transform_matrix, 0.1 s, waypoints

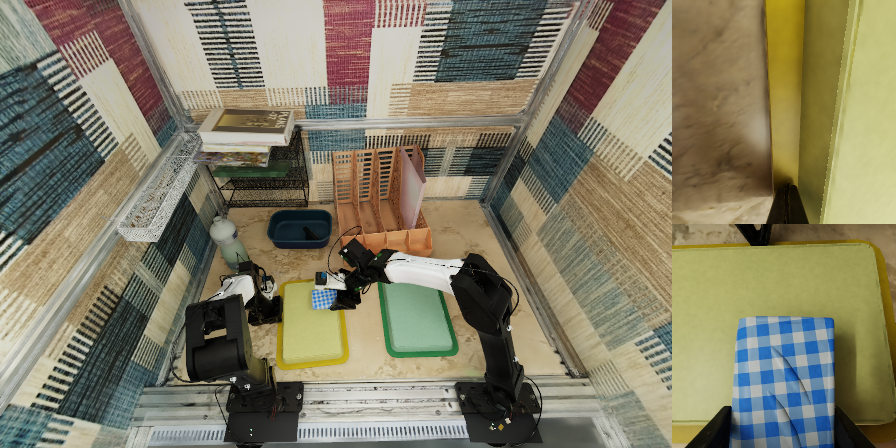R 255 127 69, -8 62 -78, 100 8 -3, 59. L 209 302 17, 4 -28 -96, 9 -95 29, 0. Camera -160 91 882, 66 3 -75, 1 -100 -3
right matrix: -0.047 0.996 -0.076 0.255 0.780 0.084 0.620 0.127 0.624 -0.030 -0.781 0.069; gripper: 0.059
left matrix: 0.995 0.092 0.042 0.209 0.100 -0.954 -0.284 0.302 0.014 0.287 -0.958 0.017; gripper: 0.000

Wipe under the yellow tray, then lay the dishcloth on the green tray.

right matrix: -0.024 0.999 -0.022 0.263 0.749 0.033 0.662 0.098 0.662 0.000 -0.749 0.093; gripper: 0.018
left matrix: 0.994 0.104 0.029 0.203 0.108 -0.952 -0.287 0.302 -0.003 0.288 -0.958 0.009
